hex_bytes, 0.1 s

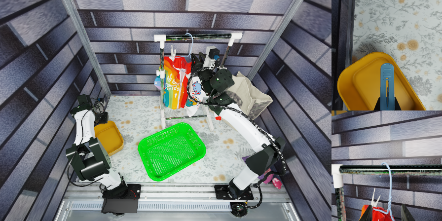R 147 313 572, -30 -38 87, 94 2 33, 35. L -364 681 465, -1 89 46, 100 0 2, 12. Camera 865, 1 78 62, 100 -2 0

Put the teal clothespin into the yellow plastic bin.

7F98017F980C7FE806A3E7B97AC8628117CC7D2FFF
